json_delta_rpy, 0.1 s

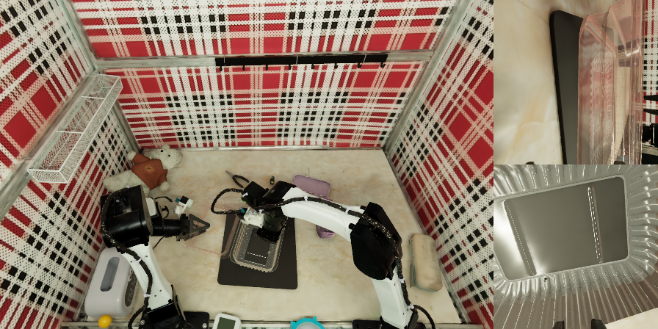R 254 26 89, 6 1 -100, 92 -40 5, 18. L 295 261 49, 21 -90 -39, -9 -41 91, 47. Camera -148 64 899, 66 5 -75, 5 -100 -3

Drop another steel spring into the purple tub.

{"right": {"position": {"x": -0.9, "y": 0.5, "z": -3.1}, "rotation": {"roll": 0.1, "pitch": 0.3, "yaw": 3.2}}, "left": {"grip": 0.51}}
